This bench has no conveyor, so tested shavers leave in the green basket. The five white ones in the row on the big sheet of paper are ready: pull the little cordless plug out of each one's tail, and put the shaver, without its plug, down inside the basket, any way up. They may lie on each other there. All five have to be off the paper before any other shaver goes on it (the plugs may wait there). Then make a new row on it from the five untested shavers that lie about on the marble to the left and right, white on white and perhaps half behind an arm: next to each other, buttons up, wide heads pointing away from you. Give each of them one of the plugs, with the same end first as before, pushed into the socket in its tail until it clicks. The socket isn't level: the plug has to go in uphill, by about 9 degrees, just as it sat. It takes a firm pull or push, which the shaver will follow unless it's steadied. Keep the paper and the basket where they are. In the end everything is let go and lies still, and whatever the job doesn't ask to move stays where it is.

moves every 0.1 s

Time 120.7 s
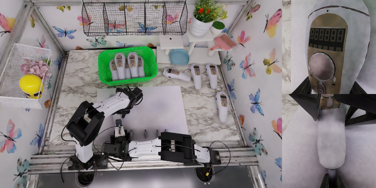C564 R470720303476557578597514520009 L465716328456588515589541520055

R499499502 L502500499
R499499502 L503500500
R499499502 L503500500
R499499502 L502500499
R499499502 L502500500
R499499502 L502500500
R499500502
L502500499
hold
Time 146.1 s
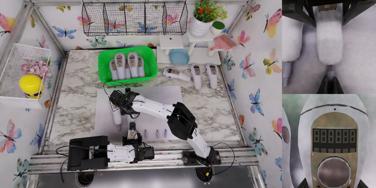C564 R487718329498597524599499511057 L490720301491556582599509505009

L498502502
L499503501
L499503501
L499503501
L499502501
L499502501
L499502500
R501501498 L500502499
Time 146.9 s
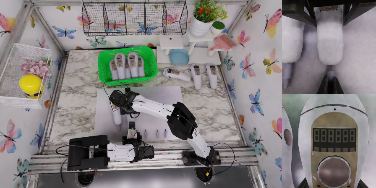C564 R487718330497597525599500511057 L489721302490556582599509507009

R501501497 L500502499
R501501497 L500502499
R501501497 L501502499
R501501497 L500502499
R502501494497500499490 L499500505499498498491
R502501490496500499490 L498498511500496496491
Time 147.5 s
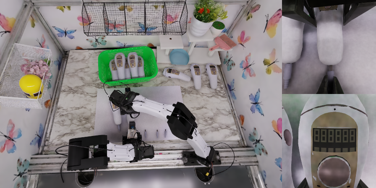C564 R487718330497597525599500511057 L489720302490557582599508507009

R501500489496500499490 L497497514501495495491
R502501485494499499490 L496496516503494495491
R502501480493499498490 L496496514503495496491
R503500476491498498490 L495495514504495496491
R503500474491498498490 L495495512504496497491
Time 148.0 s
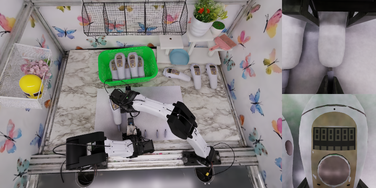C564 R487718333496596528600501509057 L489720305488559580599503512009

R503501472490498498490 L495494509505497498491
R503501472490497497490 L494495509506498499491
R503500472490497497490 L494495509506498500491
R503500472490497497490 L494495509506498500491
R503500472490497497490 L494495509506497500491
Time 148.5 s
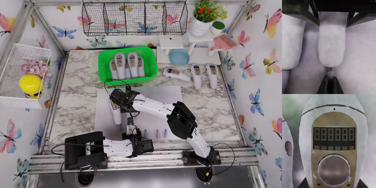C564 R487718333496596528600501508057 L489720306489559580599502512009

R503500475491497498490 L496495506505498500491
R502500478492497498490 L497496504505499500491
R502500481493497498490 L498497502504499500491
R502500484494497498490 L499498500503500500491
R501500487495497498490 L500499498
R501500488496497498490 L501499497503501499491
R501500488496497498490 L501499497
R501500488496497498490 L501499497
R501500488496497498490 L501499498
R501500488496497498490 L500499498
R501500488496498498490 L500499498
R501500489496498498490 L500499498
R501500489496498498490 L500499498
R501500491497498498490
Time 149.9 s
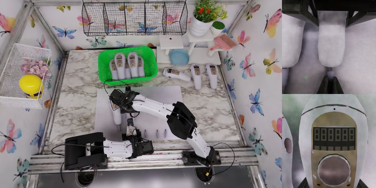C564 R487718332497596527600501509056 L489720305490559580599501511009

R501500493497498499490
R501500494 L500499502
R501500495 L500499502
R501500495 L500499502
R501500495 L499499502
R501500495 L499499502
R501500495 L499499502
R501500495 L499499502
R501500495 L499499502
R501500495 L499499502
R501500495 L499499502
R501500491495499500490 L497498507503499501491
R502500486493499499490 L495497512505498502491
R502500483491499499490 L494496515506498502491
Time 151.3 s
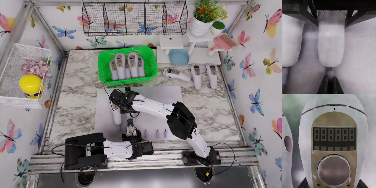C564 R487718332498596527599500510056 L489720305491558581599501510009

R502500480490500499490 L493496518507497502491
R502500477489500499490 L492496519507496501491
R502500474488500499490 L491495519507496502491
R502500472488499499490 L491495518507496502491
R502500470488499499490 L491495516506496502491
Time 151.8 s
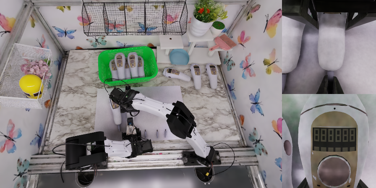C564 R487717333498597525600500509056 L489720307491555583599501510009

R503501471488499499490 L492495514506496502491
R503501471488499499490 L492495514505496501491
R502501471488499499490 L492495514505496501491
R502501471488499499490 L492495513505496501491
R502501471488499499490 L492495513505496501491
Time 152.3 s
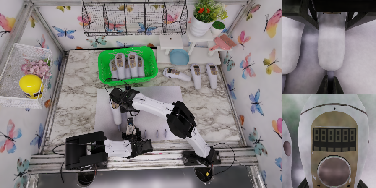C564 R487717333498597525600500509056 L489720307491555583600501509009

R502501470488499499490 L492495513505495501491
R502501475491499499490 L494496509503496501491
R501501478492499499490 L495496507501497501491
R501501481494499499490 L496497505500498501491
R501501482494499499490 L497497504
R501501485496499499490 L499497502498499500491
R501501488498499500490 L500498499497499500491
R500501491499499500490 L501499497496500500491
R500501490 L501499497496500500491
R500500490 L501498498496500499491
R500500490 L501499498496500499491
R500500491 L501499498496500499491
R500500491 L501499498496500499491
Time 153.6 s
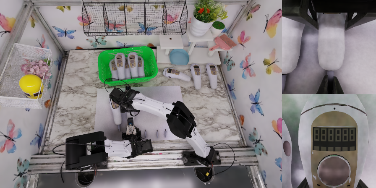C564 R487718333498597525600500509056 L489720307491555583600502509009

R500500491 L501498498496500499491
R500500491 L501499498497500499491
R501500492
R501500492
R501500492
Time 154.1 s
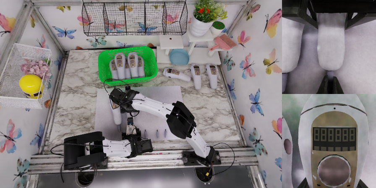C564 R487718332498597525600500510056 L489720306491557581600502509009

R501500492
R501500493
R501500493
R501500493
R501500493
R501500493
R501500493
R501500493
R501496495500499500514 L501499498500500500521
R501493497500499500514 L501498494500500500521
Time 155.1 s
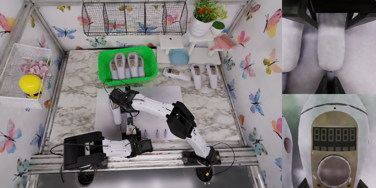C564 R487718329498598521599499512062 L489720306491558581599501510020

R501482497500499500513 L502492488500500500517
R498466519508503503500 L502486483
R499454537513504505500 L508485479499502501500
R499447547516504507500 L511486478
R509454552517501506500 L520493477496503502491
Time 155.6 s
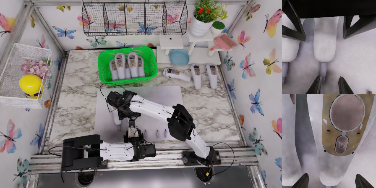C564 R488712320502600509598496519069 L494715301494559580599497510027

R518461556517498505500 L526499476493503503491
R518465556518498506500 L522506479493503505495
R523465561519495507500 L522509478492504506500
R527466564520492507500 L522510477492504506500
R531468568520489508500 L527509476492505505500
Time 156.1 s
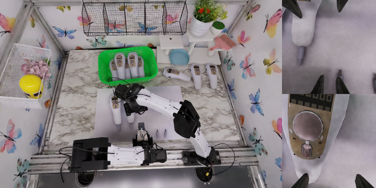C564 R498710326504600505595494530069 L507715295497567575600496507021

R520469564521493509500 L518508481494504505500
R508470557522497509500 L506507487496503506500
R510471558523495508500 L496507492499502506500
R519473561522492507500 L495506494500502506500
R530472568522490507500 L497506494500502505500
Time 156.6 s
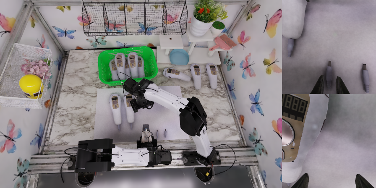C564 R506710332502600504590496544069 L510716292498570571600497506021

R524470567523495508500 L497506494500503505500
R514470560524498507500 L498505495501502504500
R515471559524495506500 L499502497
R523473563523492505500
R534473569523490505500
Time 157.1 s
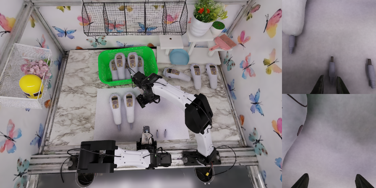C564 R514709339499600504584499555069 L510718290496570571600501504021

R529471567524495505500 L501498501
R519471558524497505500 L501498501
R519471558524495504500 L501498501
R527472562524492504500
R538473569524490503500
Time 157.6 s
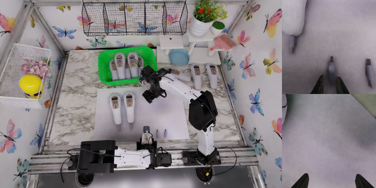C564 R520709346495600504576501564069 L510717290496570571600501504021

R535472565524495503500
R524472557524498502500
R524472556524495501500
R531472561524492501500
R529472560524495501500
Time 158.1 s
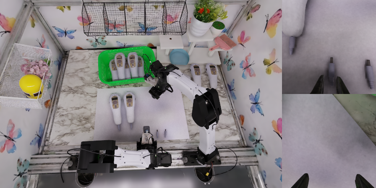C564 R530709354492600504566503575069 L510717291496569572600501504021

R538473567525495501500
R529473561524497501500
R532473565525494500500
R538474569525492500500
R534477565524495499500
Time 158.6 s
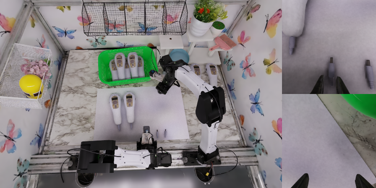C564 R538707362486599507556502582069 L510717291496569572600501504021

R540482566523494498500
R532485558521496497500
R537486561521494497500
R544484565521492496500
R542484560520496496500
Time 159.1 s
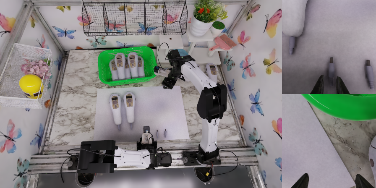C564 R545707371482598510545500589069 L510717291496569572600501504021

R545484559520495495500
R538485550519497495500
R538485551519496495500
R539486551519497495500
R542486552518498495500
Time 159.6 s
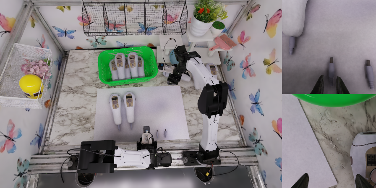C564 R551707378478597511534497594069 L510717291496569572600501504021

R542486550518499494500
R538486546517500494500
R535486542517501494500
R534486540517502494500
R535487540517503494500
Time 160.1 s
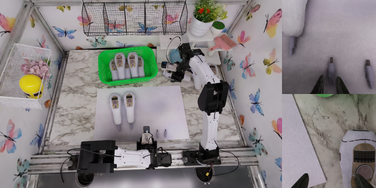C564 R555706382476596511527496596069 L510717291496569572600501504021

R536487541517503494500
R536487543517503493500
R534487541516504493500
R532487538516506493500
R531487534515507493500
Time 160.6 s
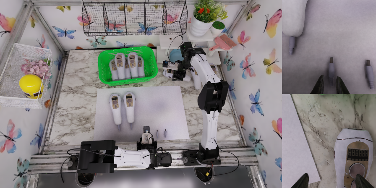C564 R556706385475596511523495597069 L510717291496569572600501504021

R530487534515507494500
R530487534516507494500
R530487535516507493500
R528488533515507493500
R521488529514505494500
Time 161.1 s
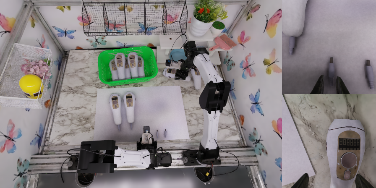C564 R562706388478596515527491596069 L510717291496569572600501504021

R511489524512503495500
R504491518509502497500
R501491513507501498500
R500493508505501499500
R499496503
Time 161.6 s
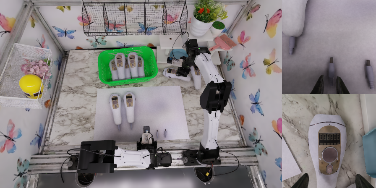C564 R565705393482595524528482594069 L510717291496569572600501504021

R498497500
R497497498
R498498496
R498498496
R498498496
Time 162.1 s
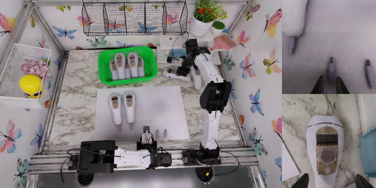C564 R565704394482595526529480594069 L510717291496569572600501504021

R499498497
R499499497
R500500498
hold
hold
